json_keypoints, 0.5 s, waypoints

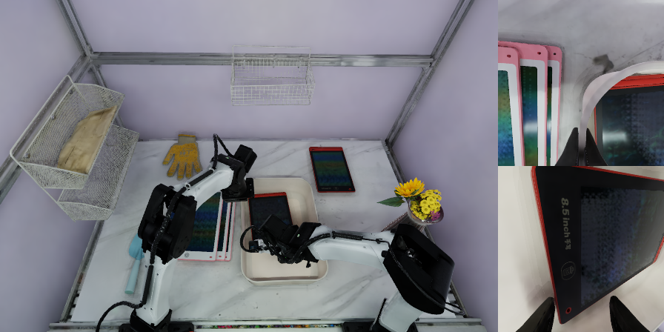R 258 -63 51, 51 -2 -86, 86 8 50, 51. L 411 77 69, 23 -13 -97, 2 -99 13, 4. Camera -126 65 895, 63 -1 -77, -1 -100 1
{"right": {"points": [197.7, -60.3, 154.6, 228.0, -65.9, 33.4, 288.7, -60.6, 68.9]}, "left": {"points": [383.5, 92.5, 184.7, 411.3, 65.2, 70.5, 410.8, 89.2, 67.2]}}

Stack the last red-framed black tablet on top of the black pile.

{"right": {"points": [181.1, -56.6, 169.8, 277.2, -57.8, 95.9, 293.9, -57.0, 125.5]}, "left": {"points": [383.7, 91.0, 184.2, 410.3, 65.8, 69.5, 410.3, 85.6, 66.9]}}
